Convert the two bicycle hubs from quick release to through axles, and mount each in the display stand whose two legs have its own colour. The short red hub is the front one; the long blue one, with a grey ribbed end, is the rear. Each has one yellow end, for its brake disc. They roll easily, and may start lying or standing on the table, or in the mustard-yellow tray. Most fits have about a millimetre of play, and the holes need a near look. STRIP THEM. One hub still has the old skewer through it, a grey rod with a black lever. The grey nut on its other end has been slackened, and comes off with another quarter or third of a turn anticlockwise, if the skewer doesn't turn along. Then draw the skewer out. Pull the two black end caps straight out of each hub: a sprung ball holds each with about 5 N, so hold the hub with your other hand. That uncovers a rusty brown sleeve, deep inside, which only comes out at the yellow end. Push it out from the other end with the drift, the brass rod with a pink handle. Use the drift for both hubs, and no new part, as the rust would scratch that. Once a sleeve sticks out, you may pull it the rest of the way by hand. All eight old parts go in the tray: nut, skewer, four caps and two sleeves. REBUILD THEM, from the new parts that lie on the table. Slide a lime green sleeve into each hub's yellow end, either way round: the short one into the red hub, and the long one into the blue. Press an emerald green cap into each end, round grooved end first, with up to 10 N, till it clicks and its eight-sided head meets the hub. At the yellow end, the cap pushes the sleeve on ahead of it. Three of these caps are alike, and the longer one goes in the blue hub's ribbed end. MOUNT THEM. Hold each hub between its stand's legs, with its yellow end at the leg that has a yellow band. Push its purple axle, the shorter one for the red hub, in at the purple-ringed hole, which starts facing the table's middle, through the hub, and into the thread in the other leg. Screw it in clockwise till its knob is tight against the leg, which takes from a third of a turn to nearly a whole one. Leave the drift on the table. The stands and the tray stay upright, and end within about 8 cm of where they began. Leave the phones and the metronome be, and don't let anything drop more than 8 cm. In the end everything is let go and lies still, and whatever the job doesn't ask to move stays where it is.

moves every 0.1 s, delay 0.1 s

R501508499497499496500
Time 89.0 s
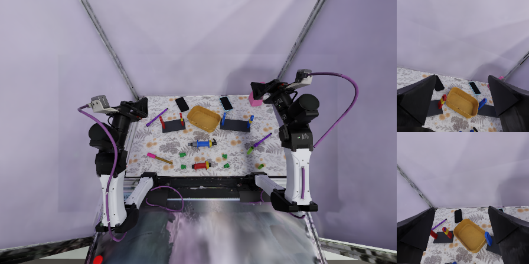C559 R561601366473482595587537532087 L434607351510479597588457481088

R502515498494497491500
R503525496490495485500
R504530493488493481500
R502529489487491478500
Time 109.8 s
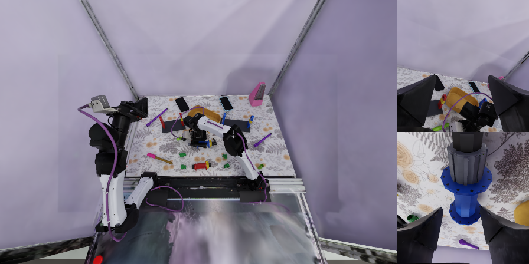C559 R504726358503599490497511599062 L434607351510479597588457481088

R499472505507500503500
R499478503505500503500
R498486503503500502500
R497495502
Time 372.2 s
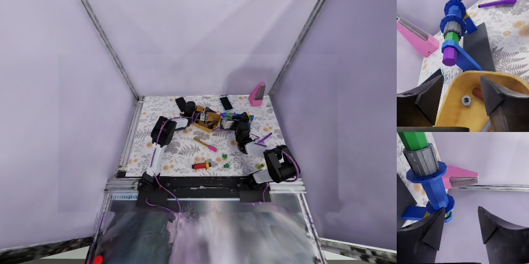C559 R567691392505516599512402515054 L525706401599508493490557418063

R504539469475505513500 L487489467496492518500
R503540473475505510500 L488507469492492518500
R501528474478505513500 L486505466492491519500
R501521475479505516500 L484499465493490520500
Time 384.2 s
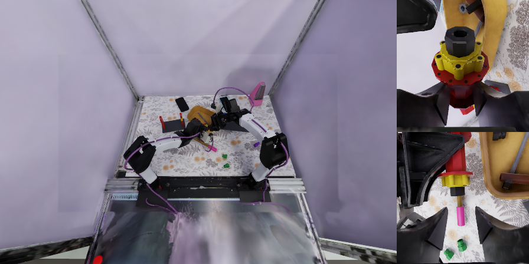C559 R516698374428566521555537575046 L496705385547554569470584455034

R489501500497499502500 L512469508511503491490
R491500499 L512470508511503491490
R494500498 L511470508510502491490
R496500497 L510471508510502492490
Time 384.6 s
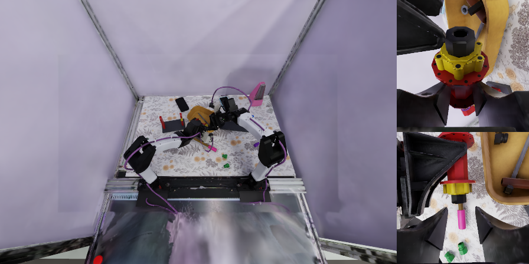C559 R513698375427565520555538575046 L497704386549553570470585457034

R496500497 L508474507508501492490
R496500497 L507477506507501493490
R496500497 L505481504505500495490
R497501496 L503485503504500496490
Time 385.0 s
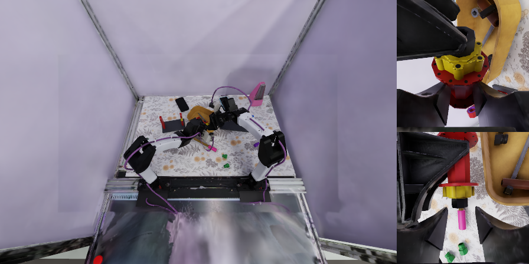C559 R513698375427565520555538575046 L499701387552547571473588462034

R498501496 L501489502503500498490
R498500497 L500491501
R499500497 L500493500
R499501498 L500495500
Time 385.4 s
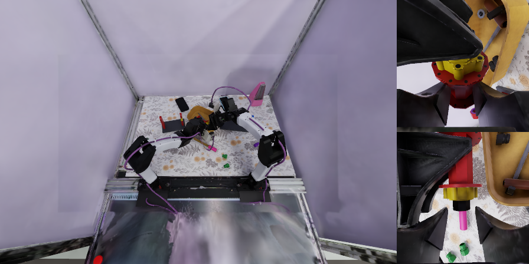C559 R512698375427565519554539574046 L499699388553544572474590464034

L499496500
L499498500
hold
hold
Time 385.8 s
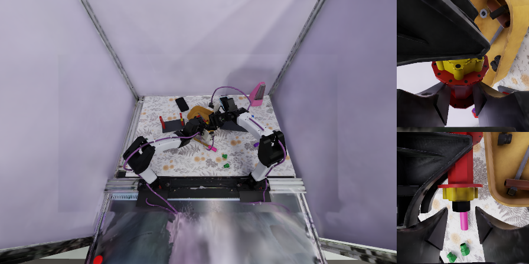C559 R512698374426565519554540575046 L499698388553543573475590465034

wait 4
R499500501
R496499503498500501500
R495498504
R496496504
R497494502
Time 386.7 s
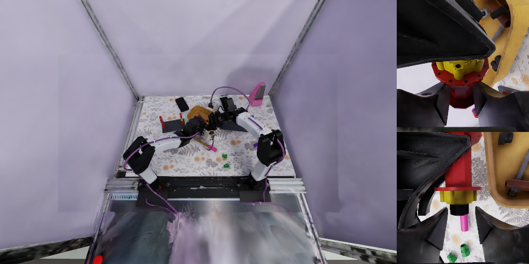C559 R511699375426565518554541574046 L499698388553543573475590465034

R498494500
R499494500
R499494501
R499494501
R500494501
R500496500
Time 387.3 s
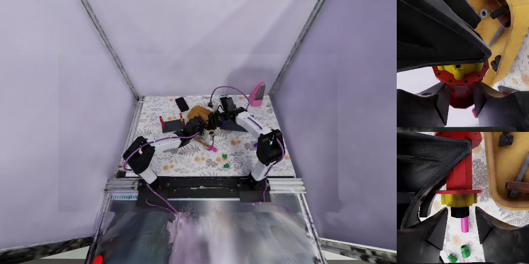C559 R511698376426564518553541574046 L499698388553543573475590465034

hold
hold
hold
R501499500500500500460
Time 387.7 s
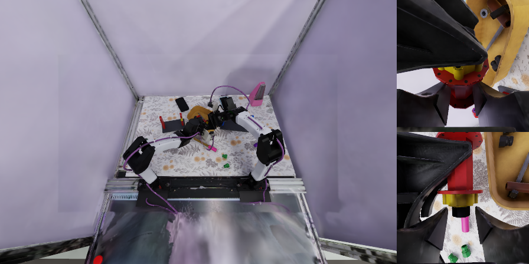C559 R511698375426564517553542574046 L499698388553543573475590465034

R500499500500500500460
R500499500500500500468
R500499500500500500476
R500499500500500500476
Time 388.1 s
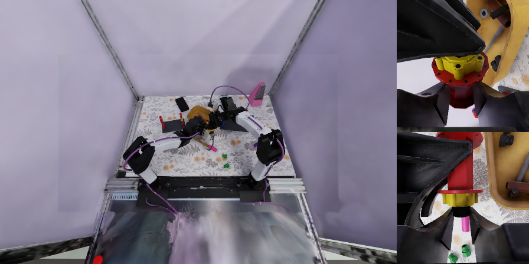C559 R511698375426565517553542574025 L499698388553543573475590465034

R500499500500500500476
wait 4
R504500499
R507500497
R511500494
R514500490
R518500487
R521501484
R524501483 L498501501
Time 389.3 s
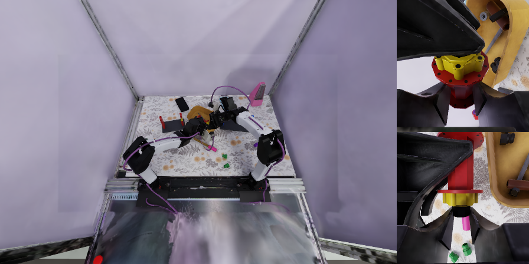C559 R512698374425564517553543573025 L501698387556543571475590465034

R525502483 L494501503500497501490
R523502483 L495501503500497501490
R521504484 L498500501
R519507482 L503499499
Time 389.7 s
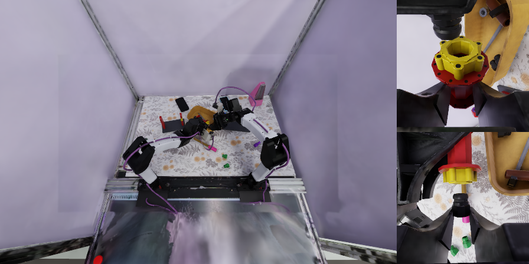C559 R517696371425564518554542573025 L499698388553544573474590464034

R520509482 L505499498
R520508482 L505499498
R520508482 L505498498
R518507483 L505499498
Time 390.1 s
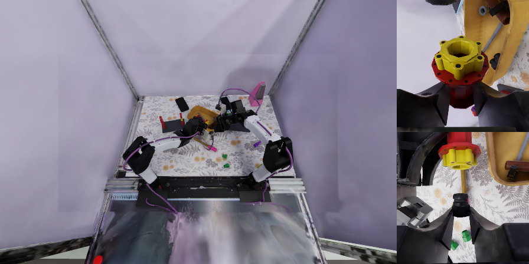C559 R522696368425564518554542573025 L498698388552544573474590464034

R516508484 L504499499
R512509487 L503499500488492483490
R509509489 L502499500477482467490
R507509491 L502498500466474453490
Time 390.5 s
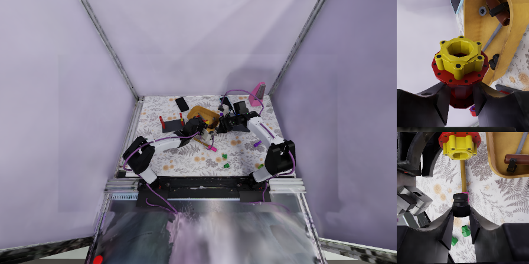C559 R525696366425564518553542574025 L498698388552544573480589460034

R506509491 L504497500461470445490
R503510506500502496490 L502499500458468443490
R499510522501505492490 L500502499456467442490
R499509523501505492490 L500503498466476457490
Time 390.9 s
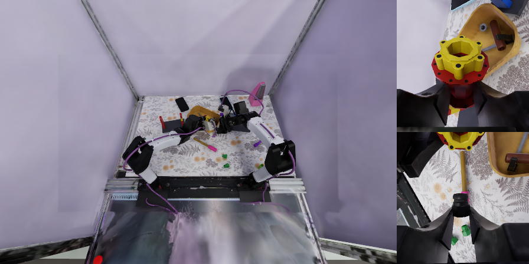C559 R525696366425564518553541574025 L499697388553542574535568436034

R496506536502508490490 L501503497470479461490
R494504540503509489490 L503501497472481463490
R492501548504511487490 L503499498471479461490
R496503537502509489490 L502496500478484470490
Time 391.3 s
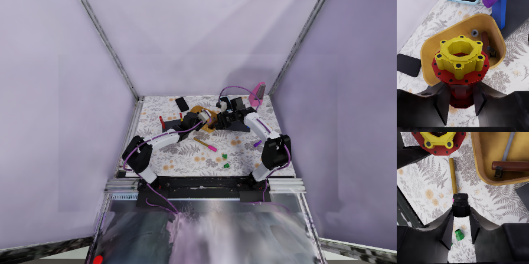C559 R523696375431569523559536572025 L499699388552544573569529433034

R497507537502511488490 L503494500478484469490
R497510537501512488490 L504494500477483467490
R493510546503514487490 L503494500474481463490
R491515549504514487490 L502494501472479461490
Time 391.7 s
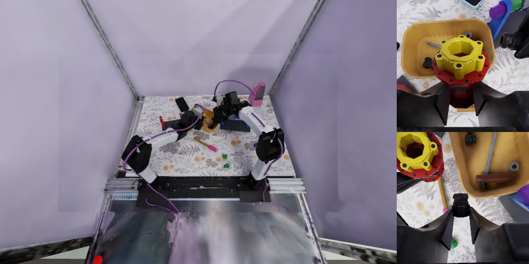C559 R520696387439573530567528569025 L499699387552544573583494444034

R492520548504515486490 L502494500471478459490
R493523548505516487490 L503495499471478459490
R492526547506516487490 L504496498471478458490
R492529545507516488490 L503497498471478458490
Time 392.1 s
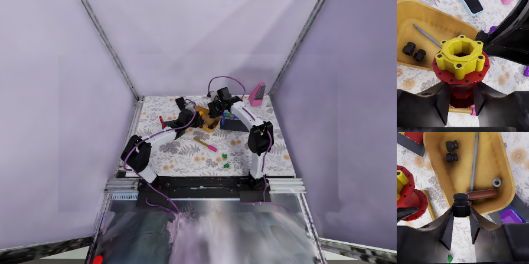C559 R516701400450578538576519562025 L499698388552545573583453470034

R491529546508516489490 L502500497471478458490
R491531545510516490490 L500502497469477457490
R491531544511516491490 L500502497469477457490
R493529539511514493490 L500500498472479460490
